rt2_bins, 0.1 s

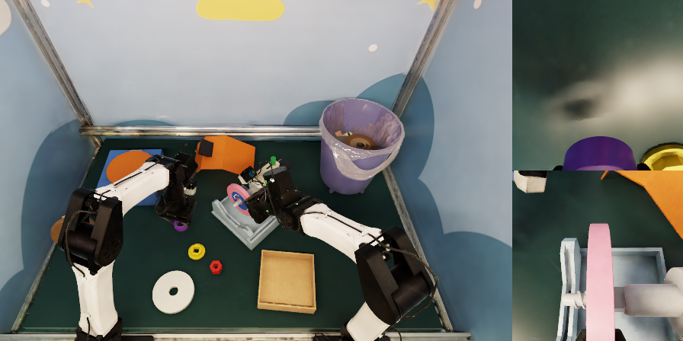R 368 -38 141, 52 56 -64, 72 -70 -2, 12. L 347 178 59, -5 1 -100, -26 -96 1, 43. Camera -133 -43 882, 64 -2 -76, 0 -100 2

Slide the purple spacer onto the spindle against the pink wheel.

0 130 127 128 128 128 129 255 128 128 128 128 128 128 255
